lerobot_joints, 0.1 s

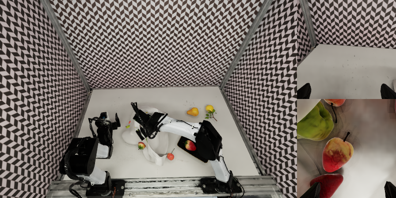R joints 56 122 99 -48 7 17, 289 87 84, 28 18 -94, 60 -80 3, 83. L joints -2 90 13 72 -9 -1, 373 321 142, 99 12 -10, 12 -99 1, 92. Camera -108 65 889, 63 0 -77, -2 -100 -2
{"right_j1.pos": 55.8, "right_j2.pos": 121.8, "right_j3.pos": 99.3, "right_j4.pos": -48.5, "right_j5.pos": 6.9, "right_j6.pos": 16.6, "right_grip.pos": 90, "left_j1.pos": -1.8, "left_j2.pos": 89.6, "left_j3.pos": 12.9, "left_j4.pos": 71.7, "left_j5.pos": -9.0, "left_j6.pos": -0.9, "left_grip.pos": 100}

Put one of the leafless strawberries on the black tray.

{"right_j1.pos": 56.5, "right_j2.pos": 124.0, "right_j3.pos": 102.4, "right_j4.pos": -48.2, "right_j5.pos": 9.4, "right_j6.pos": 17.6, "right_grip.pos": 91, "left_j1.pos": -1.8, "left_j2.pos": 89.6, "left_j3.pos": 12.9, "left_j4.pos": 71.7, "left_j5.pos": -9.0, "left_j6.pos": -0.9, "left_grip.pos": 100}
